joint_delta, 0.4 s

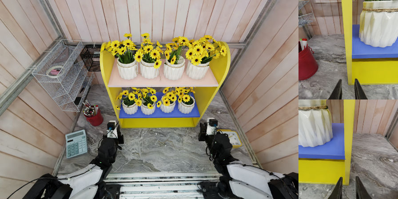R joints 15 64 3 48 14 1, 306 -263 128, 97 2 -24, 2 -100 2, 21. L joints -25 66 3 49 -24 -4, 301 241 128, 98 -1 -22, -1 -100 -2, 21. Camera -50 61 802, 63 -1 -77, -2 -100 0

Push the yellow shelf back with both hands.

R500502509512503505499 L499500513505492495499
